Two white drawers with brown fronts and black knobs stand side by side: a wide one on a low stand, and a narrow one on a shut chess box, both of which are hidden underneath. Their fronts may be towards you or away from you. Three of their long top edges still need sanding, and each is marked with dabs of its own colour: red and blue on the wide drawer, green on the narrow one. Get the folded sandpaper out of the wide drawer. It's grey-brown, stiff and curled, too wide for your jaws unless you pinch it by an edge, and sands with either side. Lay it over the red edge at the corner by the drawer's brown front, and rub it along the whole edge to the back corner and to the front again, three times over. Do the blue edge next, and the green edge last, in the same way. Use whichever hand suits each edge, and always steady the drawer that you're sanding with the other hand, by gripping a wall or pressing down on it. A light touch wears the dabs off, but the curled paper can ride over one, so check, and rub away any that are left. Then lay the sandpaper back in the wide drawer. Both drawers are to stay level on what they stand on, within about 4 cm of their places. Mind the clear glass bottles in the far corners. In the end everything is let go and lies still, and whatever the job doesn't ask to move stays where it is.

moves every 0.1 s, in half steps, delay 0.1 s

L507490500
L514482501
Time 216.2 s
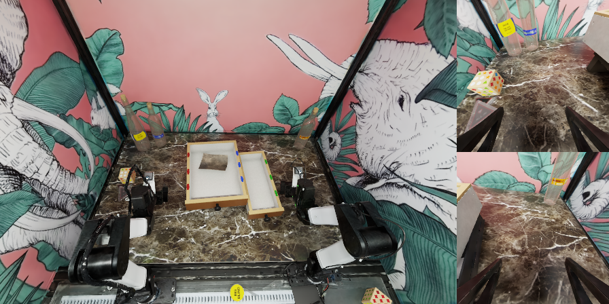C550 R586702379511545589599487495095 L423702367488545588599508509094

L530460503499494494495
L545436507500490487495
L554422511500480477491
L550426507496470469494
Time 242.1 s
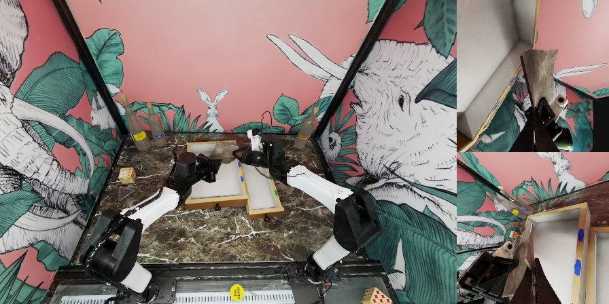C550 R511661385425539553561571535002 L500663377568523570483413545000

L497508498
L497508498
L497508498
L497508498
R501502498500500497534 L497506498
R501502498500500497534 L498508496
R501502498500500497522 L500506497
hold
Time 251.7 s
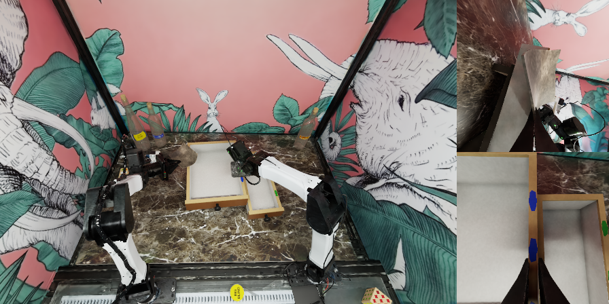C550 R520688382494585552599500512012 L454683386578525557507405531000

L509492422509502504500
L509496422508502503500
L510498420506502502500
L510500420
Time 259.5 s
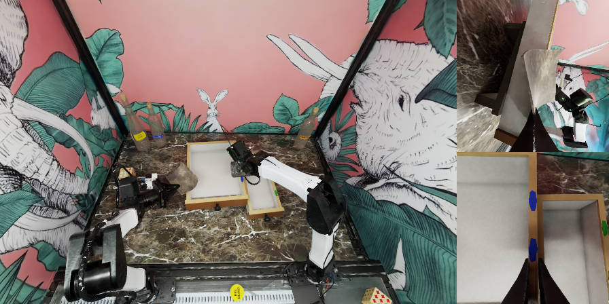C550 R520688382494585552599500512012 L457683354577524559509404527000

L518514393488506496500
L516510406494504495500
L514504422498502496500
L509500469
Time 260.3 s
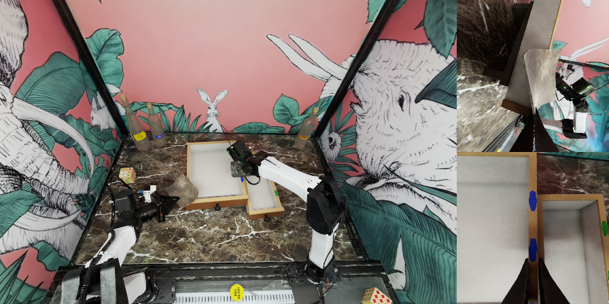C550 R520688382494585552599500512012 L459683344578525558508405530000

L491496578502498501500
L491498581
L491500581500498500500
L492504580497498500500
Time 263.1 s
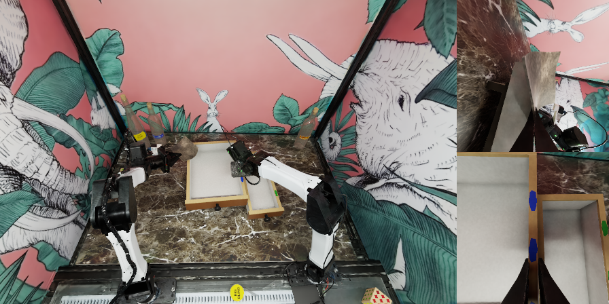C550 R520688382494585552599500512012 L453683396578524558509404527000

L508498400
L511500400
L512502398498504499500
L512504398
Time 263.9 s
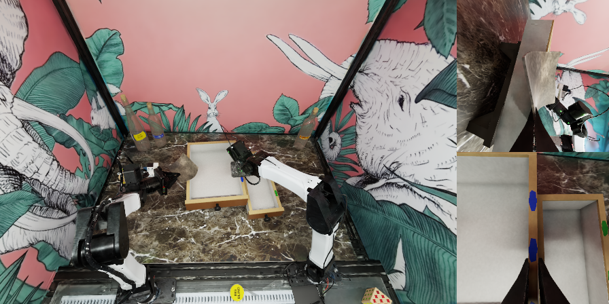C550 R520688382494585552599500512012 L456683369577524559510404527000

L516516389491506496500
L517516392491506496500
L517516398488504496500
L514516418490504497500
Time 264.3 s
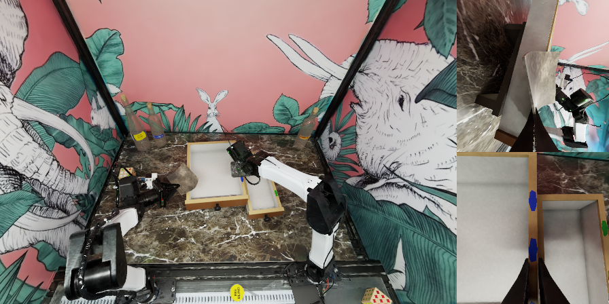C550 R520688382494585552599500512012 L457683355577524558509404527000

L514510428491504496500
L511508436491504496500
L512506438492504497500
L512502444494504495500
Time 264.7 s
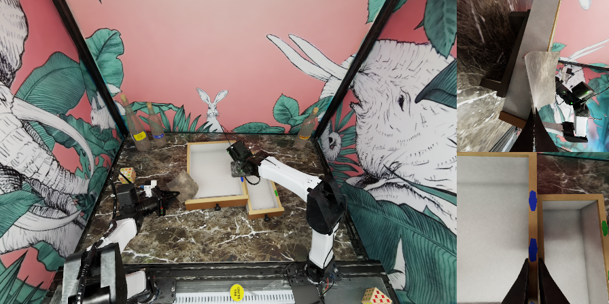C550 R520688382494585552599500512012 L458683347577525558509405529000

L512502451495504496500
L507502460496504495500
L507500465
L508498466500502497500
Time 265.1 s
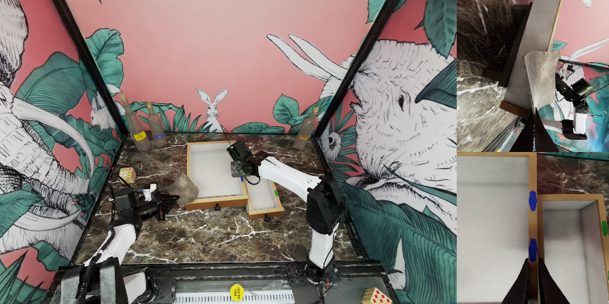C550 R520688382494585552599500512012 L459682343577526558509405531000

L509494464
L509492464
L507498470
R500500500500500500539 L507504475
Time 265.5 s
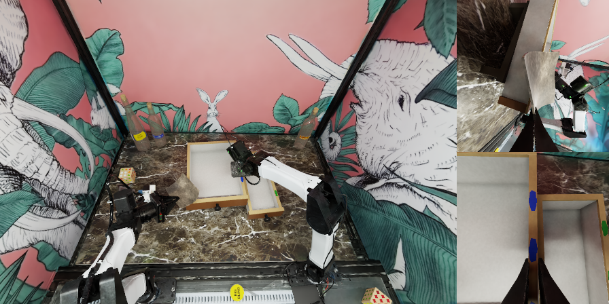C550 R520688382494585552599500512012 L459680341577526558509405529000

R500500500500500500539 L506508479
R503500502501500498522 L505508481
R508500506 L505506481
R508500506 L505506481
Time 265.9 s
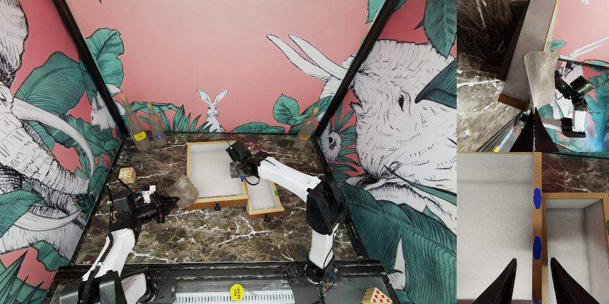C550 R519688381492586551599501513050 L460680340577526558509405531000

R508500506 L505504484
R508498506 L503502490
R508500506 L502500494
R505500504
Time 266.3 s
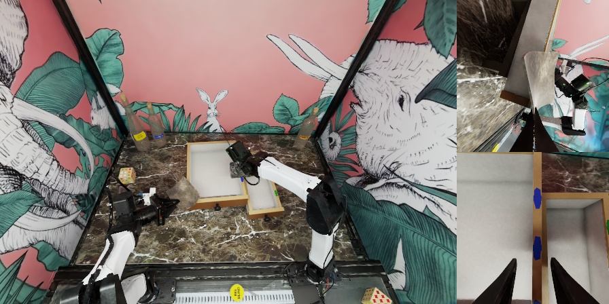C550 R519688381492586551599501513050 L460681338578525557508405531000

R505500504
R505500504
R503500502
hold
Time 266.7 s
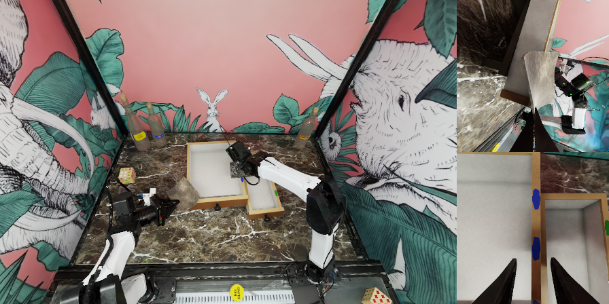C550 R519688381493585552599500512050 L460681338578525557508405531000

hold
R502488501 L499498502
R502476501 L499496502
R500450500 L499472502
R500426500 L499450502
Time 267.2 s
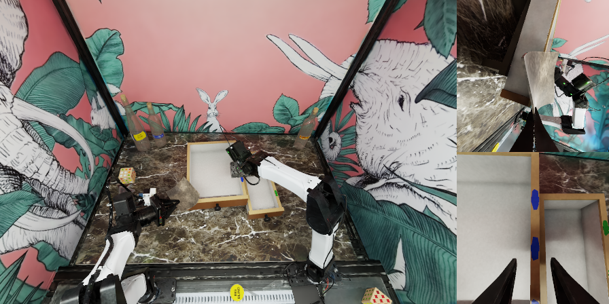C550 R520687382494585552599500512050 L460681337578525557508405531000

R500412497498496506500 L506426512508506509500
R504416488493492510500 L513416522516512515500
R505428476487486520500 L524432531520520523500
R501432466484478531500 L533454533521524529500
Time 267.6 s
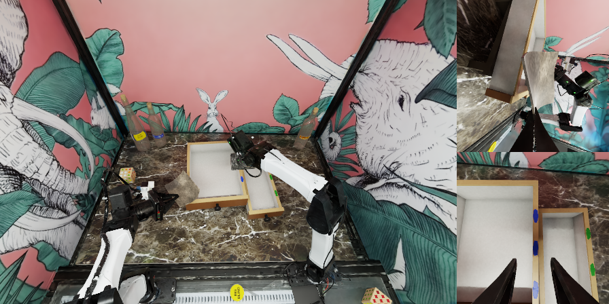C550 R519675384490584553599503513050 L461670339580525555513404524000

R492428454484474541500 L535476539520524533500
R484414448485470549500 L536484542523524535500
R476416439486468552500 L536488545528524536500
R472428431484466551500 L537488548531524539500
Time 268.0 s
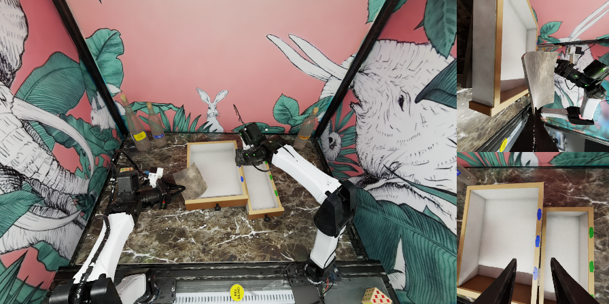C550 R520667381473585545596520520050 L467665344584530546528405511000

R467444425484464551500 L537492551531524539500
R461450423483464552500 L539494552533524540500
R452454424486464555505 L540500553531524539500
R446452426489466557505 L541504551531522536500
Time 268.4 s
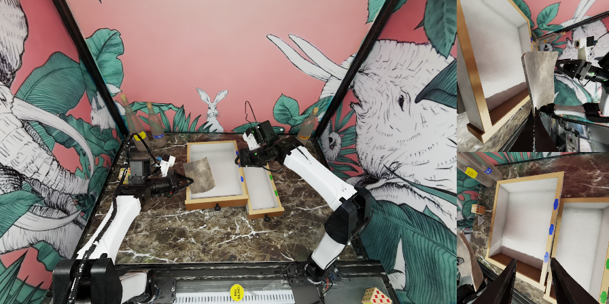C550 R518662373451581533587541528051 L474663350585538538544410491000

R435462430490468556500 L538506549525516529500
R427470434490470556500 L535508547519510525500
R423480456496478545500 L522504537512504517500
R426486472500484533500 L511500528509500512500
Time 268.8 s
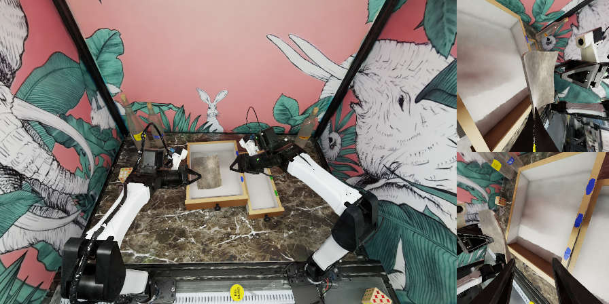C550 R512664365433571521573560532054 L481665355583544533552418477000

R430482482503488525500 L503498520507498508500
R448482489503490520500 L502498517504498505500
R460498493499492514500 L502496517504498505500
R464506491497494510500 L502496517
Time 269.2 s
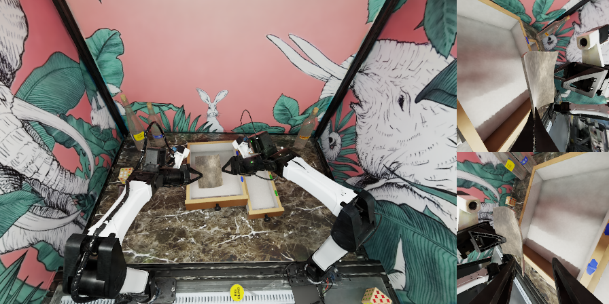C550 R504663364426564520567565536054 L481665357582545534554420476000

R464508488498494509500 L503498512
R465506486498494509500 L502500507
R470506490498494509500
R475504493498494506500
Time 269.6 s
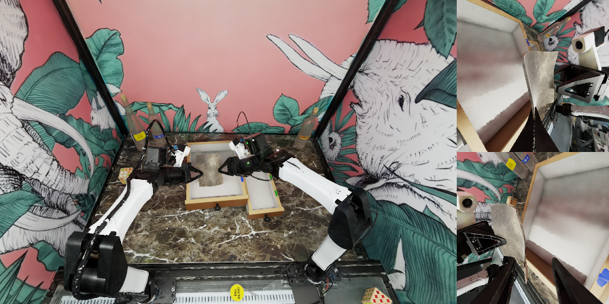C550 R501665364425563519565566536054 L481665358581547535556421475000

R476504492498496506500
R474504491498494506500
R474496491500496507500
R479494491501496506500
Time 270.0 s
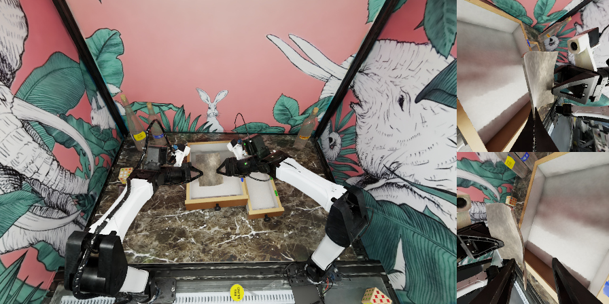C550 R499667365425564519565567536054 L481665359581547535556421475000

R483492490501496506500
R486490489501496506500
R487490490500496507500
R487490490500496507500
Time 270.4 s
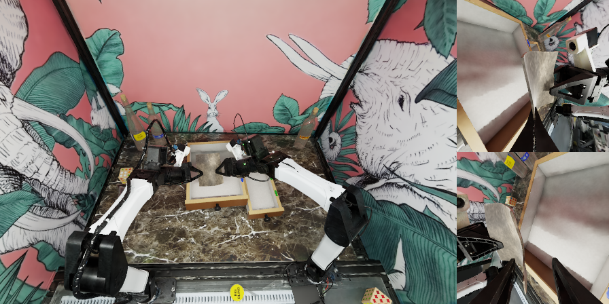C550 R498668365425564519566566536054 L481665359581547535556421475000

R488490489501494506500
R491494488499494504500
R494496491
R498498493
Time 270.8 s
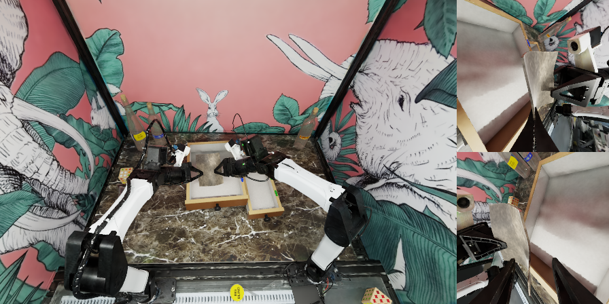C550 R497667364424562518564568537054 L481665359581547535556421475000

hold
hold
hold
hold
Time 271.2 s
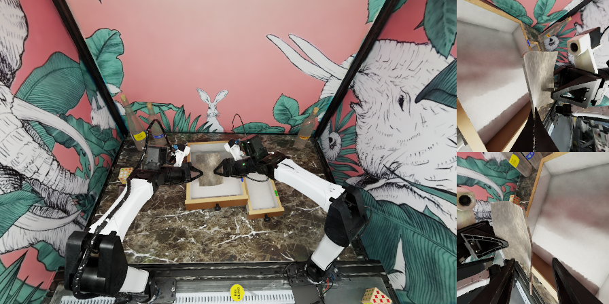C550 R496667364423562517563568537054 L481665359581547535556421475000

hold
R501494498500500500473
R500490497500502500473
R500490497500500500460
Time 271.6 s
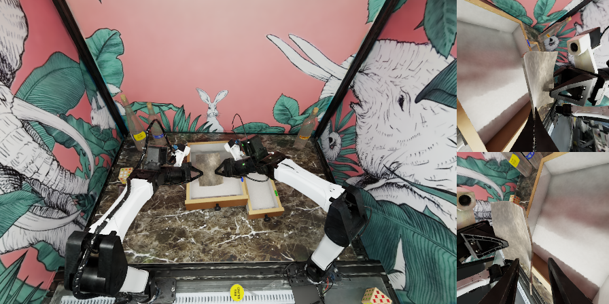C550 R496667364423562517563568537035 L481665359581547535556421475000

R500490497500500500472
R501490498500502500490
R504494501
R504494501
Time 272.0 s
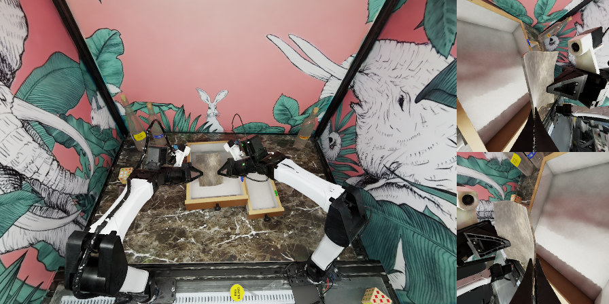C550 R496666363422561516562569537001 L481665359581547535556421475000

R504494501
R504494501
R503494500
R503494500
R502494501 L500498500501500498535
R500494500 L499500502500500500535
R499494502 L499500502500500500522
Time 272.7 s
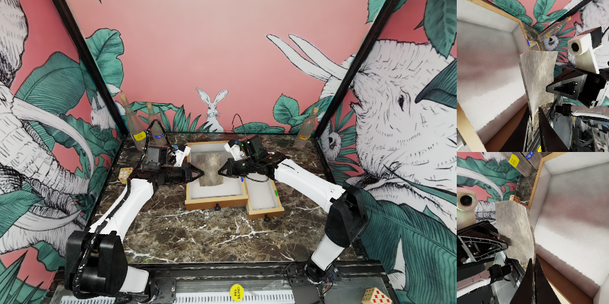C550 R497667363424562517564568536001 L482665358581547534556421475024

R496490502
R495488504504498505500
R495490504
R495490504
R495490504 L489496494
R496490502 L480492490
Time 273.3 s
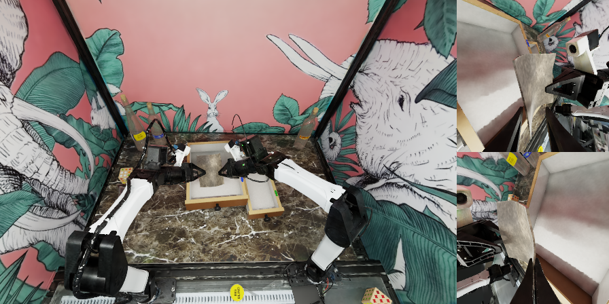C550 R497667363424563517564568536001 L482665359582546535556421475035

R502492501 L458484489500496507500
R510494500 L438480488500492517500
R525496497495506506500 L438484496500486530506
R536498492488512509500 L445494503499482542506
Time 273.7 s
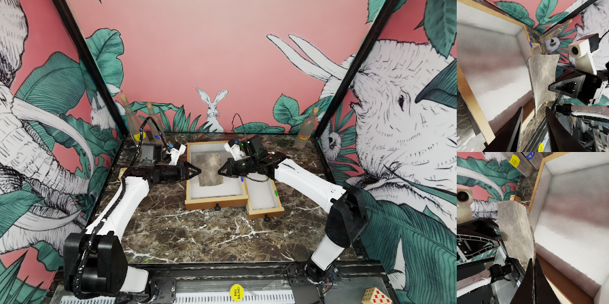C550 R496665363423561517563569537001 L476663359579549536559423476036

R550508490479522514500 L454512511495478549506
R553518490470528517500 L454524518494474554500
R551524489464532521500 L459538524492472557500
R547522491462534524500 L461550528489470557500
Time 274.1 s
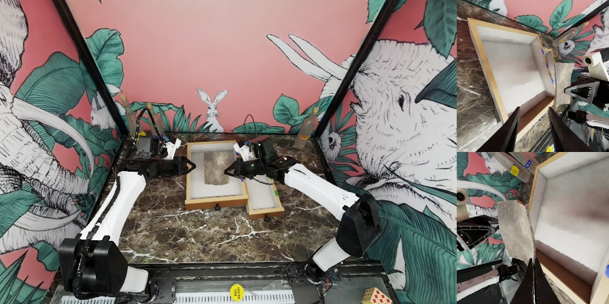C550 R503663362420556521560576526001 L471660363565562544575436481043

R544520491461534525500 L460556533489468557500
R544516491461536528500 L459554531491466558505
R544518491461536528500 L459550531492464557506
R544520491461536528500 L460548530494462558500
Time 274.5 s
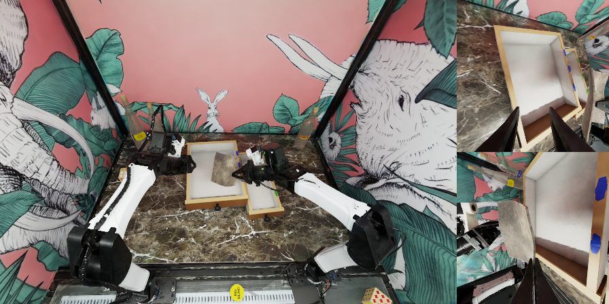C550 R511665360418550526552585502001 L469666368542577548590457490047

R544520491461536528500 L461550528494462558500
R546522492459536527500 L460554523494462558500
R555530487466530522500 L460566517496466552500
R565538481472524517500 L460576510497468543500
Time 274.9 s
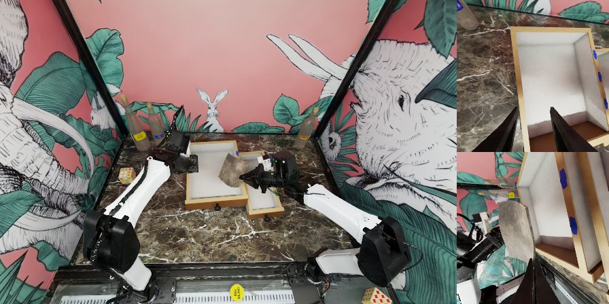C550 R518666358416544533539590480001 L468673372517585550598480502048

R557546478480516510500 L462578504499476532500
R544552475486508505500 L467584500499482522500
R522544481490502503500 L472568501499486514500
R512536487492500501500 L479550501502488511500
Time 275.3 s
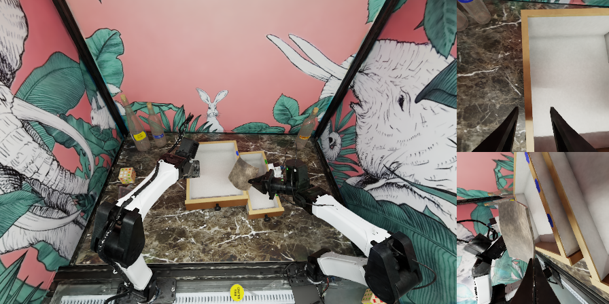C550 R527669355417541537531590470001 L466684373502587549599492509048

R511540486491502498500 L482528504504490508500
R513546482490502497500 L483520500501492508500
R517554480488504493500 L482518497500492507500
R516552482488504493500 L482518494498492509500
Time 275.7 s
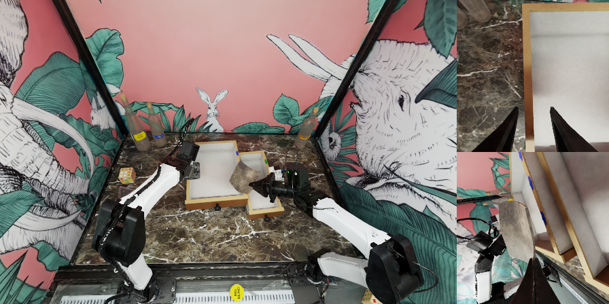C550 R528672353416541536531590469001 L465686374502586551599492510048

R516548485488504493500 L483520492498492509500
R516548485488506493500 L482520491497492510500
R517546488488506493500 L484518491497494508500
R517548488486506492500 L489510494498496506500
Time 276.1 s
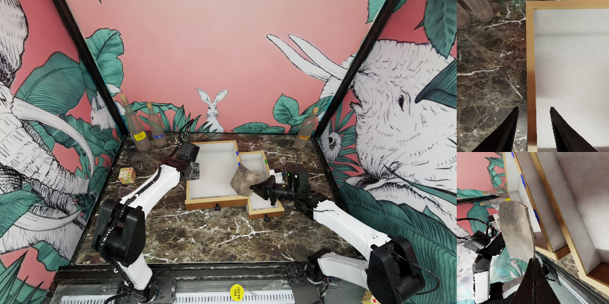C550 R528674351417542536532589468000 L464688374499586551599494512048

R517548488486506492500 L495508496
R517550488486506492500 L498504499
R517550488486506492500
R517546490486506492500
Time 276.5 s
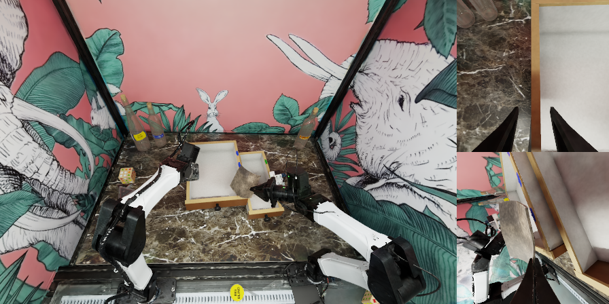C550 R529675350417543535532589467000 L463689374496586550599497514048

R516542492488506493500
R515540494489506492500
R513540492489506492500
R513540492489506492500
R513538492488506493500
R510534493489504494500
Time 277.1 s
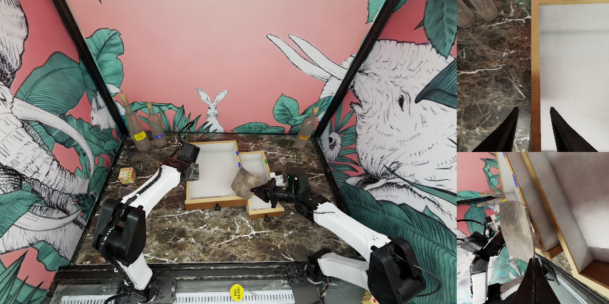C550 R530677350418545536533588465000 L463689374496586550599497514048

R508522496492504497500
R506512499
R502506501
hold
